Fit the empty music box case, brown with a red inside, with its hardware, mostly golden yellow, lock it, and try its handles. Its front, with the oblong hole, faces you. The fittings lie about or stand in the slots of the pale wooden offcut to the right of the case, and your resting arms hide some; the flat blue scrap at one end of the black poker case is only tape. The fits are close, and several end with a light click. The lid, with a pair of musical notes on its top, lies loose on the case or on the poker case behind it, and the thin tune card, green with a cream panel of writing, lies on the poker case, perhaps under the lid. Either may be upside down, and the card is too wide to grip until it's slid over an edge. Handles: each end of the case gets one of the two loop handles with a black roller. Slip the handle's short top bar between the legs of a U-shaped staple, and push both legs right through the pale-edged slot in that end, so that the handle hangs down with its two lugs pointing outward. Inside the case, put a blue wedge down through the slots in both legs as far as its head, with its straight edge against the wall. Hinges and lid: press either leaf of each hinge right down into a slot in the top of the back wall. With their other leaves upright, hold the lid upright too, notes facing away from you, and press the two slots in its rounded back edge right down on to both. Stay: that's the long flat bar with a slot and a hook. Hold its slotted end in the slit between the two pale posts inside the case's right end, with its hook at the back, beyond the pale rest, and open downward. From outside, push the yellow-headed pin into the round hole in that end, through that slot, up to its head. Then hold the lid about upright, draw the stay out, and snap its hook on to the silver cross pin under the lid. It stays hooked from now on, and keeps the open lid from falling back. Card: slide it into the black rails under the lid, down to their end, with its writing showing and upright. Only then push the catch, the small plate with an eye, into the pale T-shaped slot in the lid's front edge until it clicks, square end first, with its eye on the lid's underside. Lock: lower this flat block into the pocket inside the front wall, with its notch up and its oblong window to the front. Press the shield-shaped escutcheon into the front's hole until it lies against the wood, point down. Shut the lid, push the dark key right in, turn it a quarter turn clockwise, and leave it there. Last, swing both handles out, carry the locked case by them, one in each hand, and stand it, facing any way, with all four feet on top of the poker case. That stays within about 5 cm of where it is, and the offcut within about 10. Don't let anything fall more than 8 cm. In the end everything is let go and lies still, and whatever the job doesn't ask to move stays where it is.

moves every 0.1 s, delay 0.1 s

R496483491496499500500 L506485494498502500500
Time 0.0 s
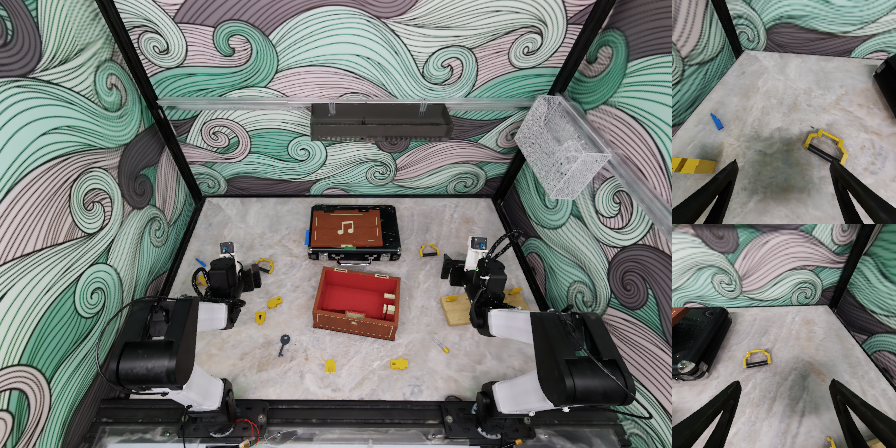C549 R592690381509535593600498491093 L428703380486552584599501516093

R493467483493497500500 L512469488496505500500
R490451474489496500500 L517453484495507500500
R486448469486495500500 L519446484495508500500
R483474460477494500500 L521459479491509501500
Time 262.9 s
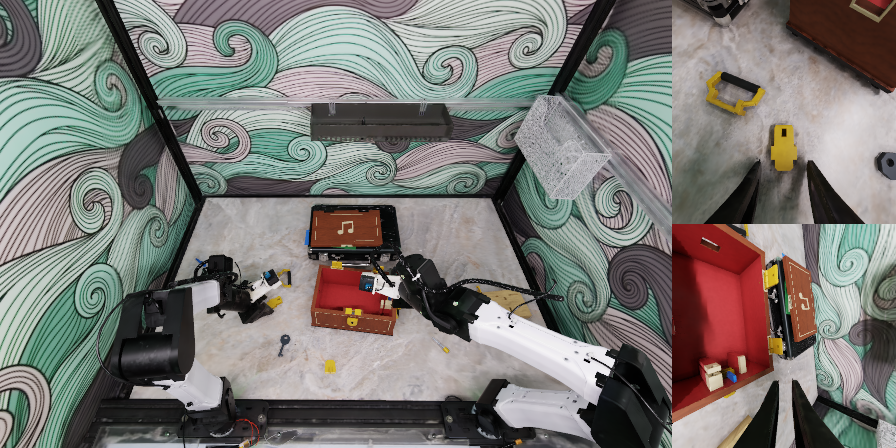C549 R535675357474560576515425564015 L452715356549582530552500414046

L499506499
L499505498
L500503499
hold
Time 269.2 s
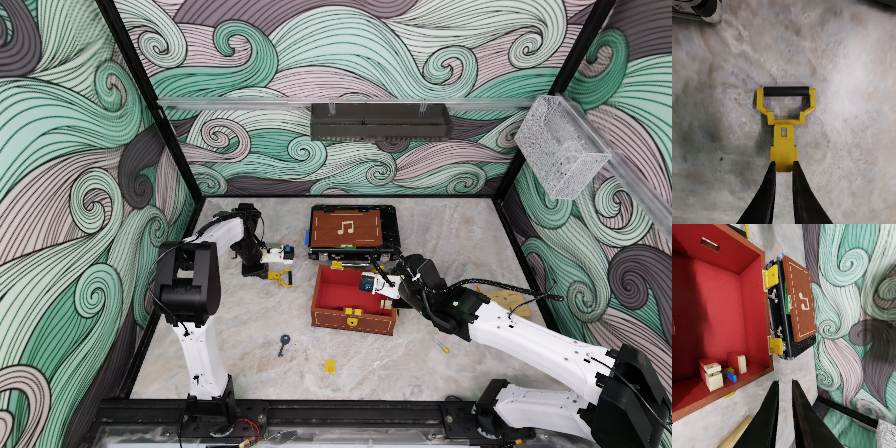C549 R535675357474560576515425564015 L448710377517598503512501401017

L503509498500498493490
L504510497500498487490
L507511497501499482490
L505508498501499484490
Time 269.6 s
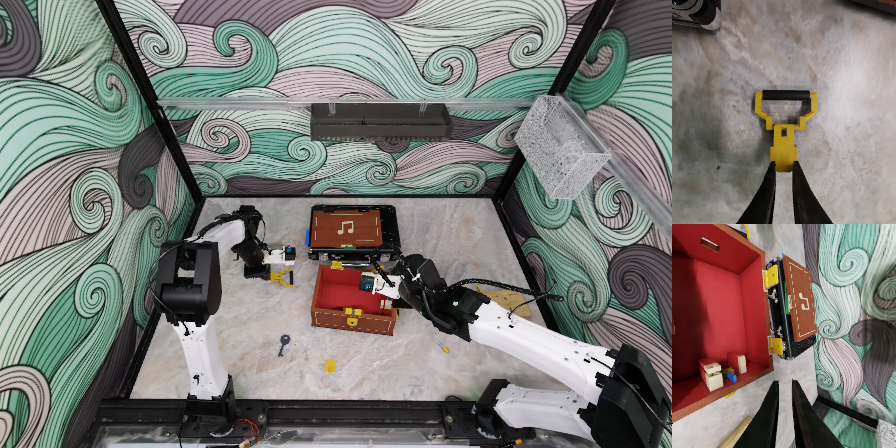C549 R535675357474560576515425564015 L449712377522597503513500401017

L504505499501501488490
L504504498500502493490
L504503497500502495490
L502502496500501496490
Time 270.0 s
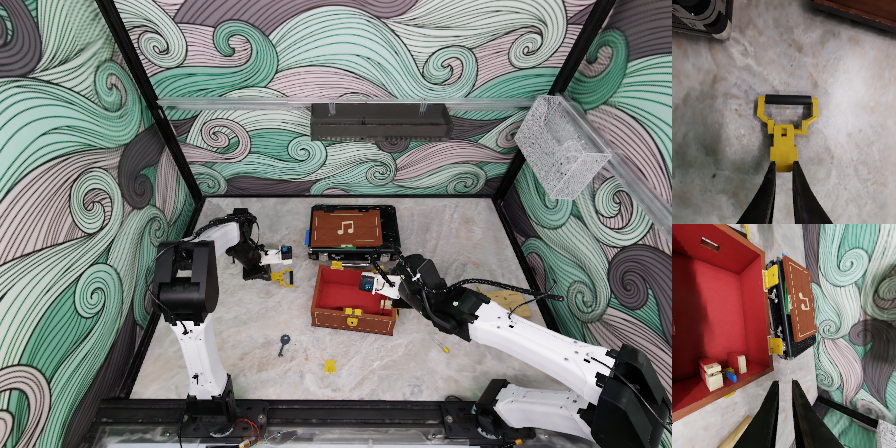C549 R535675357474560576515425564015 L450713377531595505514500401017

L502502496500501496490
L501502496499501497490
L500501497
L499500497
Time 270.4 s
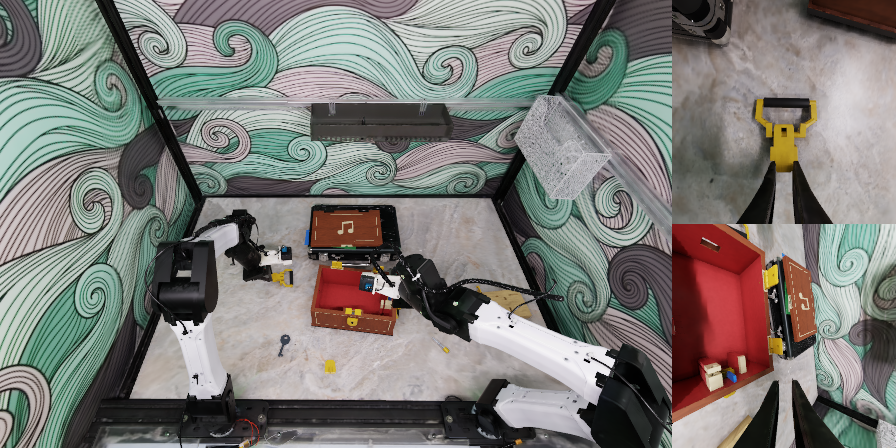C549 R535675357474560576515425564015 L450713377534594505513500401017

L500501497
L500501498
L500501498
hold
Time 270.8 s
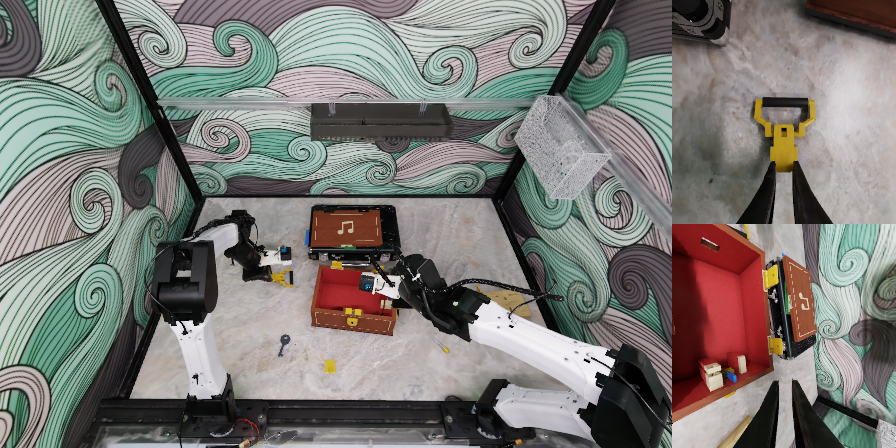C549 R535675357474560576515425564015 L450713377534594504513500401017

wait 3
L501500500500500499490
L503501501500501497490
L505501501501501496490
L507501502501502494490
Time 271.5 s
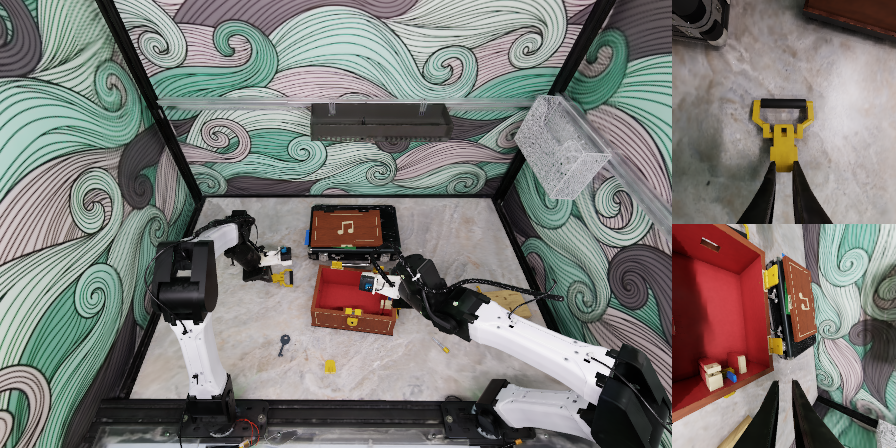C549 R535675357474560576515425564015 L451713377536593504513499401017

L507502502502502493490
L508502503502501491490
L506501504502501493490
L505500504502501496490
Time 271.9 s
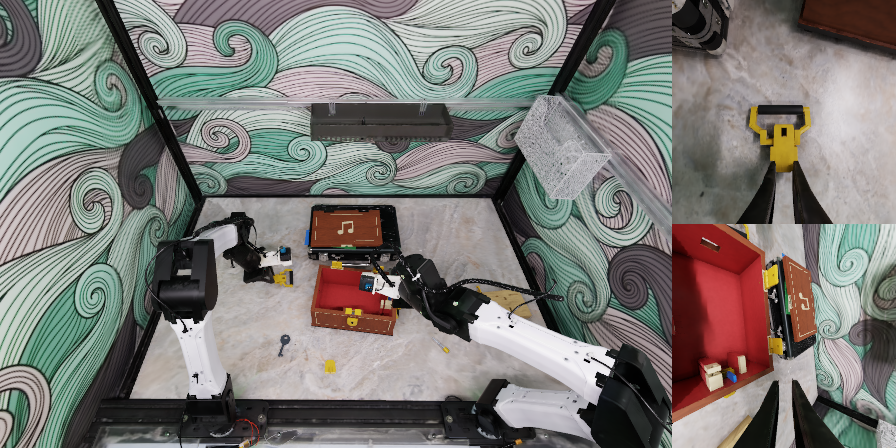C549 R535675357474560576515425564015 L452714376542591503512497401017

L504500504503501498490
L503499504
L503499504
L502499504
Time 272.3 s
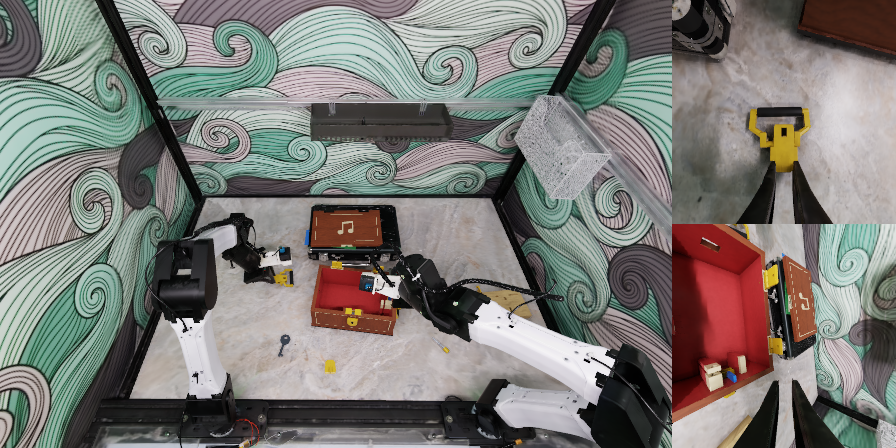C549 R535675357474560576515425564015 L453714376544590503512497401017

L502499503
L501499503
L501499502
hold
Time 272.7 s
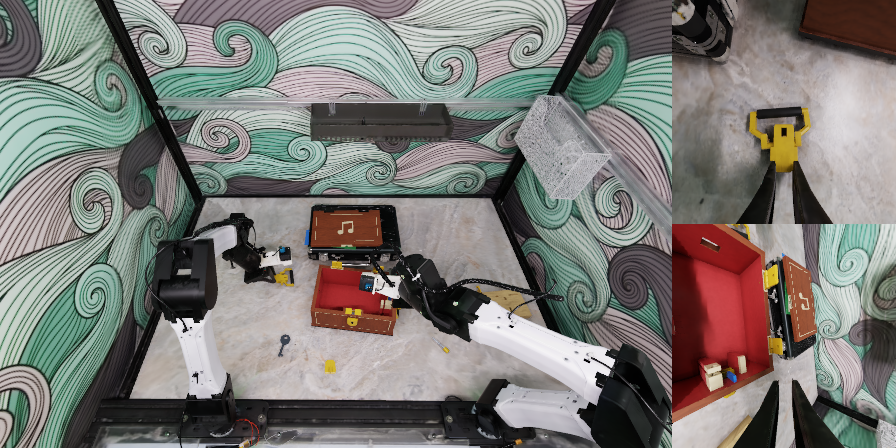C549 R535675357474560576515425564015 L453714377545589504512498401017

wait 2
L497497500499496506490
L496495500499492512490
L496495500499492511490
L497496501499494509490
L496497501500495506490
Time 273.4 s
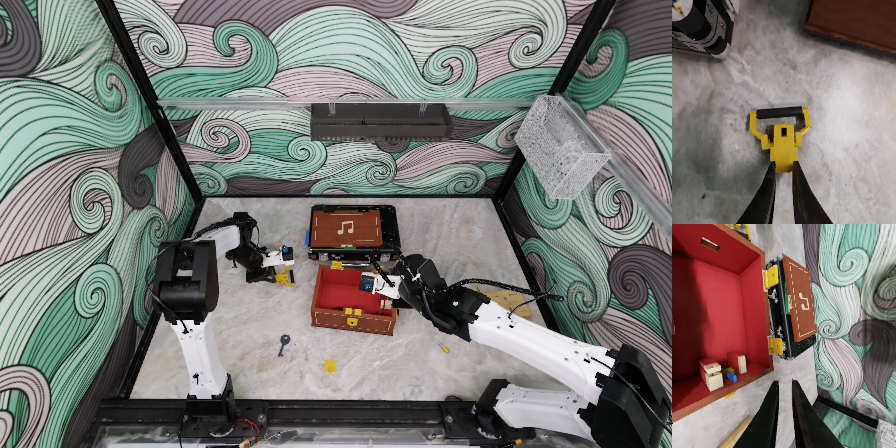C549 R535675357474560576515425564015 L454714377540592505515499401017

L496497501500496505490
L496497501500497505490
L496497501500498504490
L496497501500498504490
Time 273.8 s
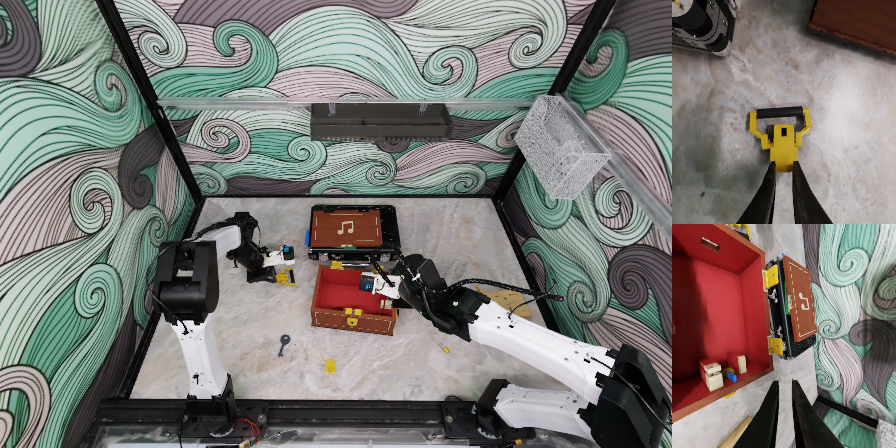C549 R535675357474560576515425564015 L454714377538592505517498401017

L496497501500498504490
L496497502500498504490
L496497502501498503490
L497498502
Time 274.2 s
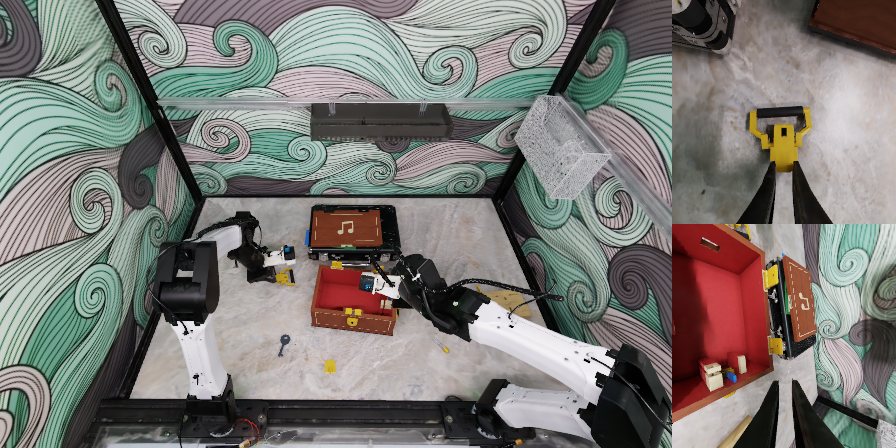C549 R535675357474560576515425564015 L454714377536593505518499402017

L498498502
L499498501
hold
L501498501
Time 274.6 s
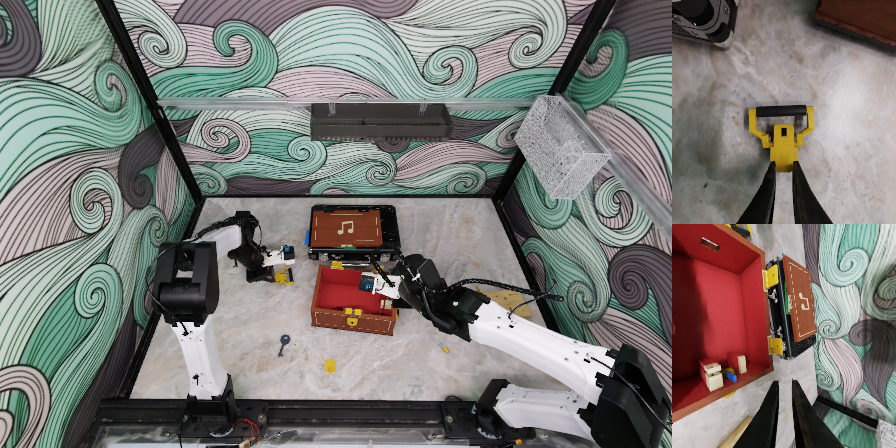C549 R535675357474560576515425564015 L453714377534594506519499402017

L502498501
L502499500
L502499500
L502499500
L502499499
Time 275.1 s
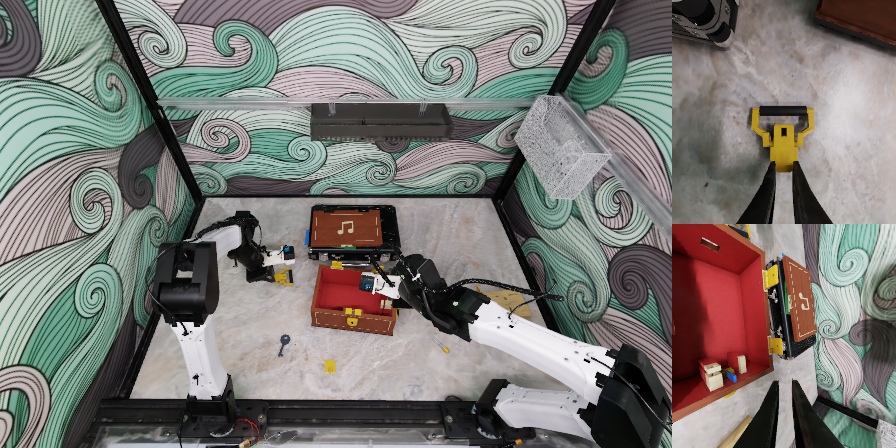C549 R535675357474560576515425564015 L452714377534594506519500402017

L502499499
L501499499
hold
L502500499
L502500499
hold
L501501500501500493490
L500502501502500487490
L500502501502501488490
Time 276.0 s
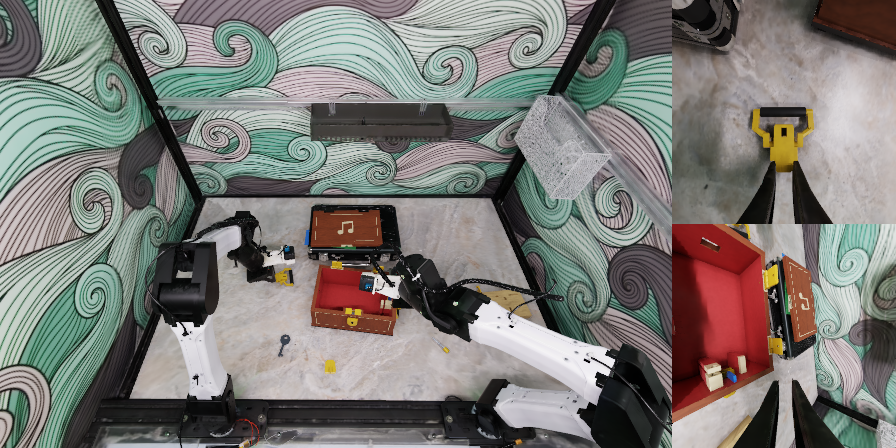C549 R535675357474560576515425564015 L453714377537593506519499402017

L499501503502501492490
L502501502502502496490
L503502501501502498490
L502503500
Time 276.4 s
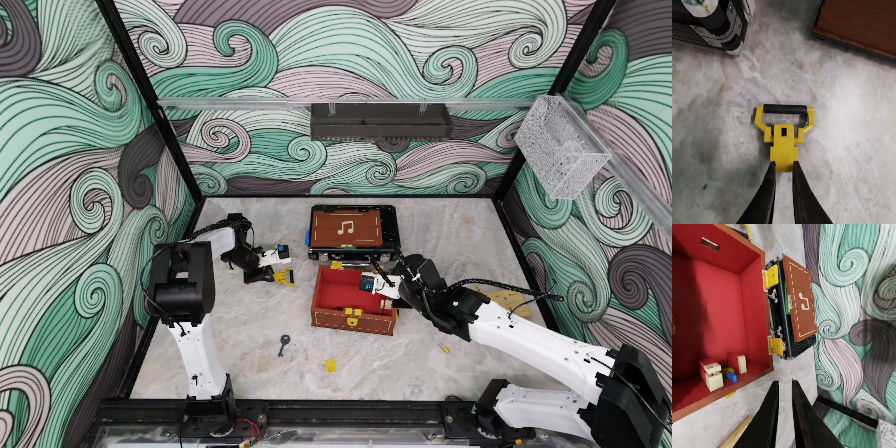C549 R535675357474560576515425564015 L452713377543590508520500402017

L502502500
L501502500
L501503500
L500503500
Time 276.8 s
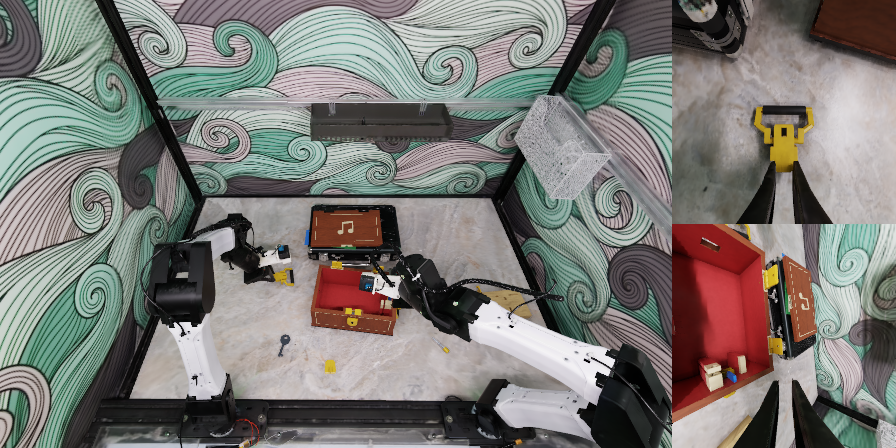C549 R535675357474560576515425564015 L453713377544589508519500402017

L500503500
L500503500
L500503499
L500503499
L501502500498500504490
L503500500498501507490
L503501501499501504490
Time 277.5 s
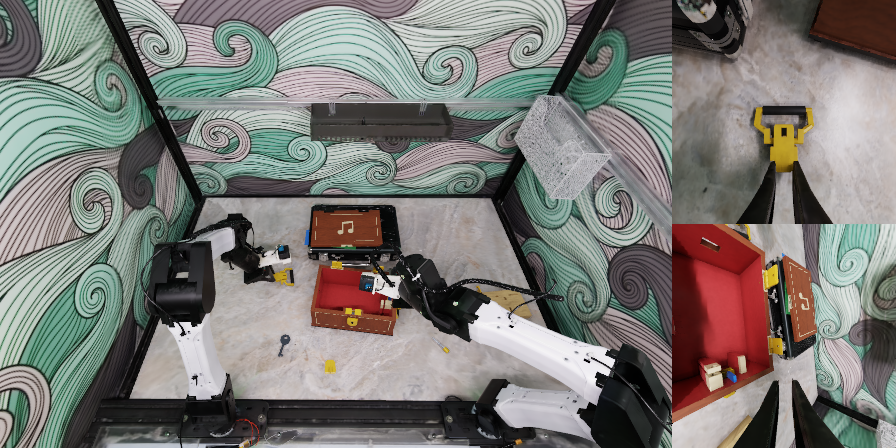C549 R535675357474560576515425564015 L453714377544589508518500402017

L502500503500500500490
L499500503
L499500503
L499499503
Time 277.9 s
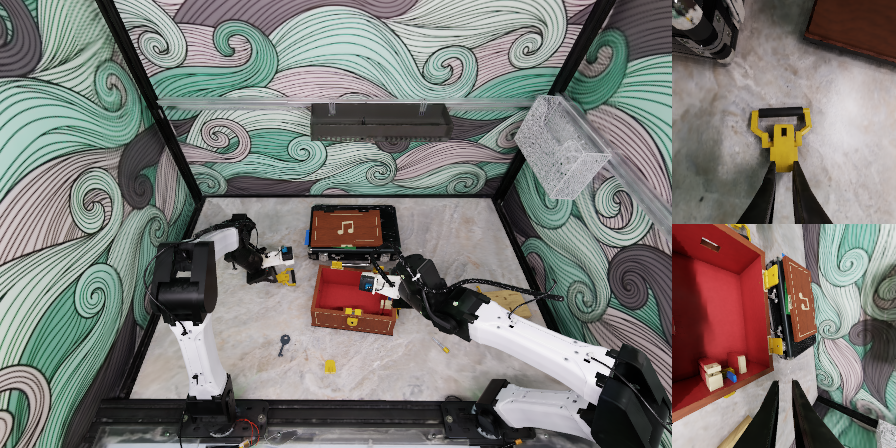C549 R535675357474560576515425564015 L455714377543590507516500401017

L499499503
L499499503
L499499503
L499499503
L499499503
L499498503
L499499502
hold
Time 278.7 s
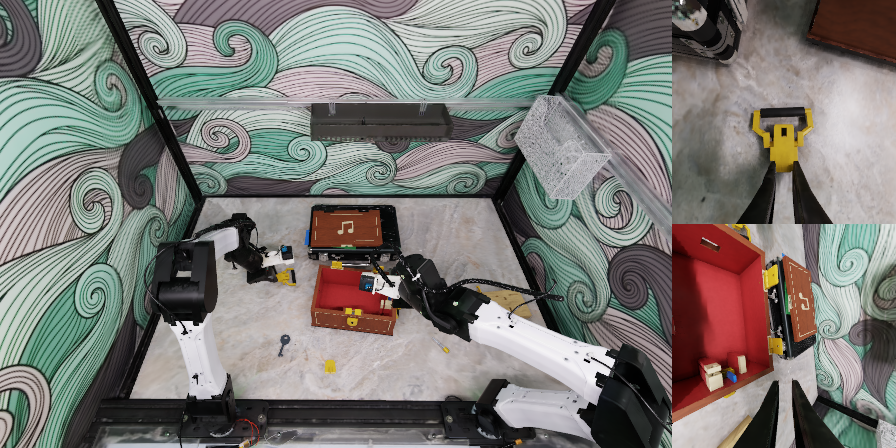C549 R535675357474560576515425564015 L455714377544590507516500401017

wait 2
L502500500
L505500500500499500490
L505500500
L504500499
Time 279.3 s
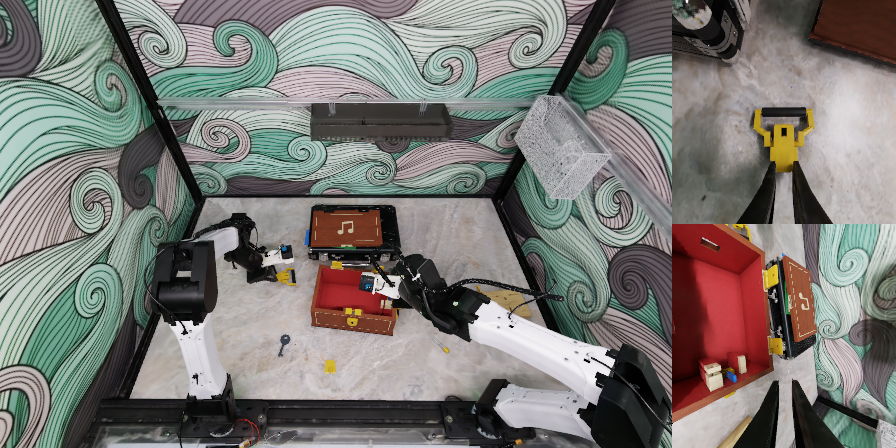C549 R535675357474560576515425564015 L454714378544590508518499402017

L503500498
L503500498
L503500497
L503500497
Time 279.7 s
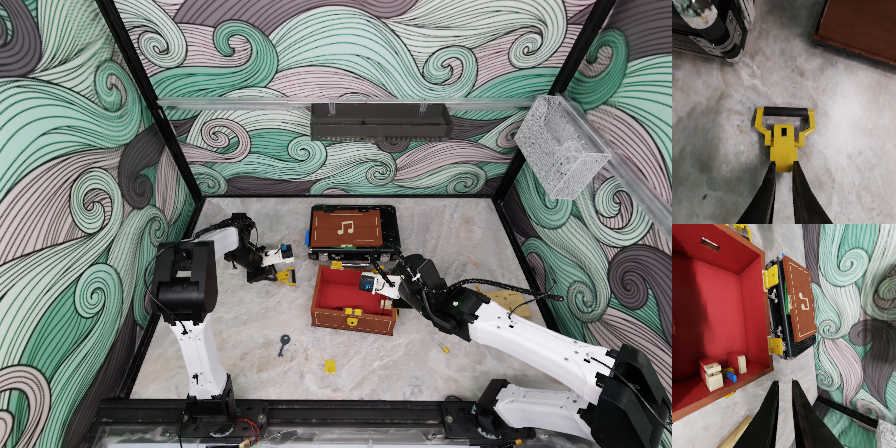C549 R535675357474560576515425564015 L455714378544590508519499402017

L503500497
L503500497
L502500497
L501500497
L500500498
hold
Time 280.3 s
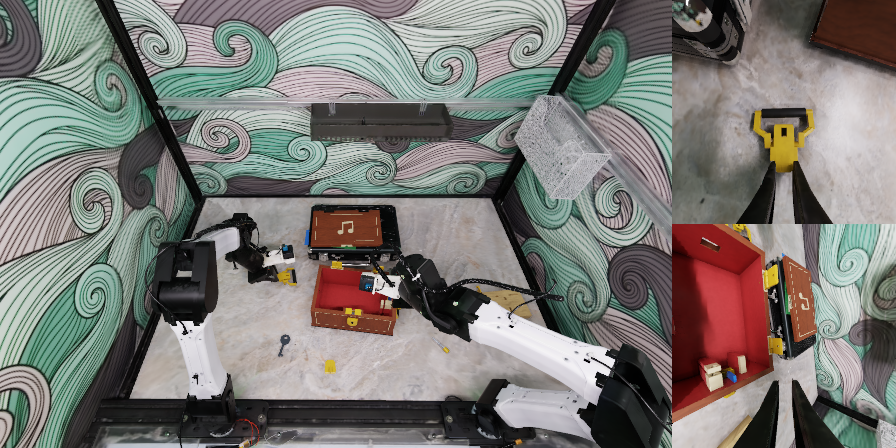C549 R535675357474560576515425564015 L455714378544590507519499402017

hold
hold
L500497500502498494490
L501494501504497487490
L503491501505497482490
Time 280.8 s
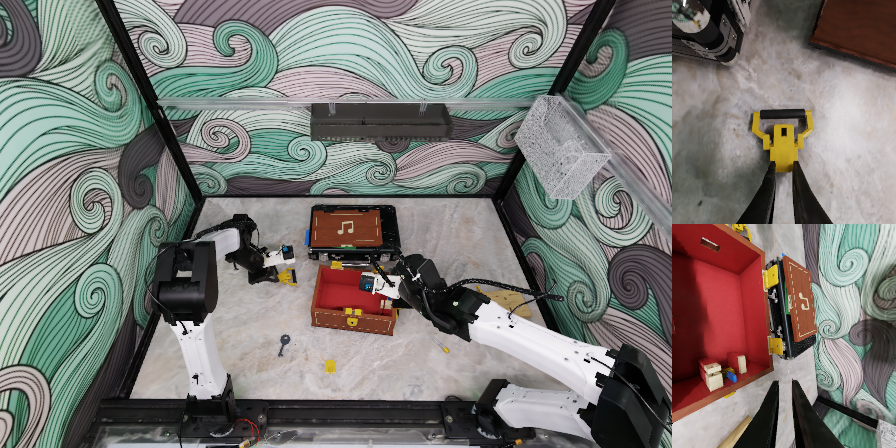C549 R535675357474560576515425564015 L456715377546588508519499402017

L504487504506498478490
L506483507508499477490
L509481508509500476490
L510481507510501475490
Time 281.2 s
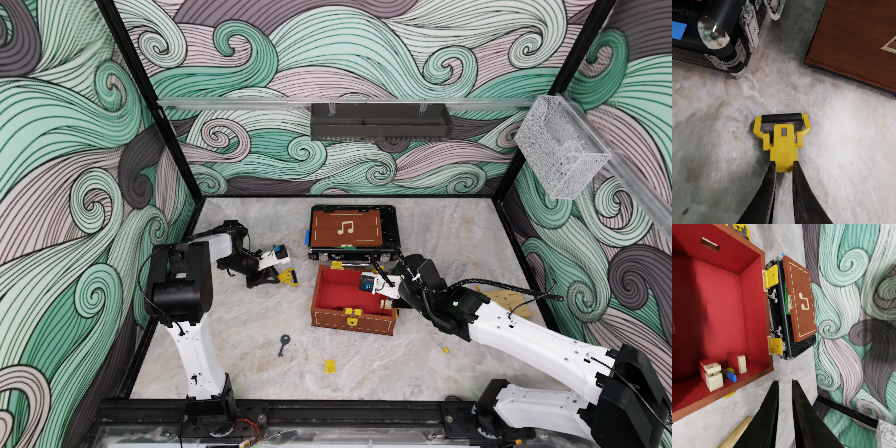C549 R535675357474560576515425564015 L457713376561578512523497403017

L510482506509502475490
L509483506509502474490
L509484506509502474490
L511488496504506486490
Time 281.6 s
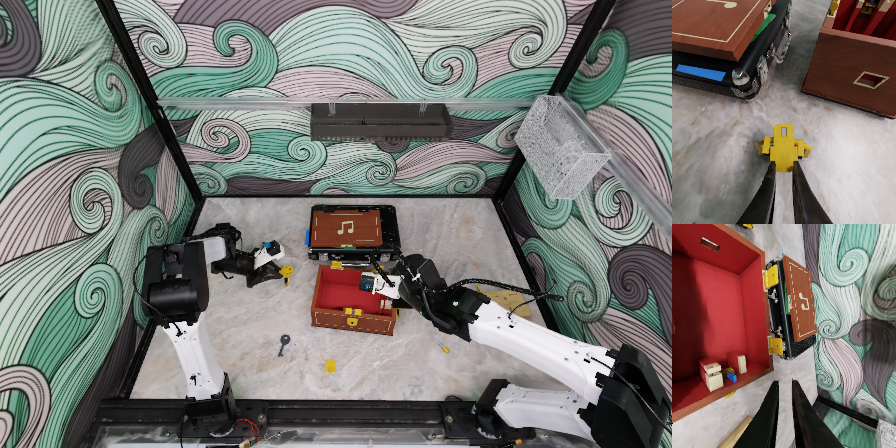C549 R535675357474560576515425564015 L460708378577562517522499403017

L513489488500511499490
L515485478498514509490
L517481472498516515490
L516481468500517516490
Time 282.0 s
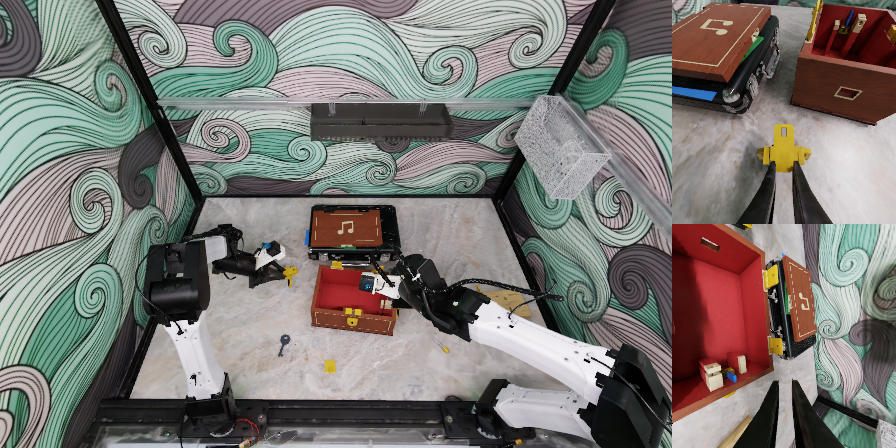C549 R535675357474560576515425564015 L464705374580559510514498401017

L512484469501515514490
L507489474501513512490
L502495482500509509490
L500501485501509513490
